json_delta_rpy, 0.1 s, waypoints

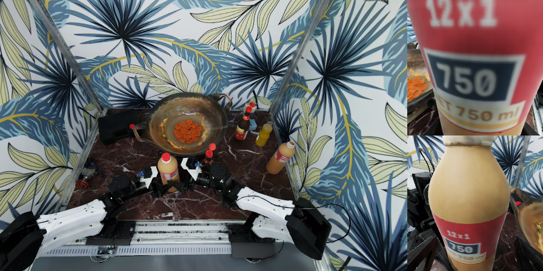R 175 26 244, 26 96 -6, 97 -26 -2, 92. L 175 55 190, 43 -90 -3, -90 -43 2, 67. Camera -128 -67 902, 59 -2 -81, 2 -100 4

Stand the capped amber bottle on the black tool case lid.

{"right": {"position": {"x": -13.3, "y": -39.8, "z": -19.8}, "rotation": {"roll": -4.1, "pitch": 2.6, "yaw": -1.1}, "grip": 1.00}, "left": {"position": {"x": 9.5, "y": 26.7, "z": -2.4}, "rotation": {"roll": -0.7, "pitch": 0.1, "yaw": 0.3}, "grip": 0.28}}
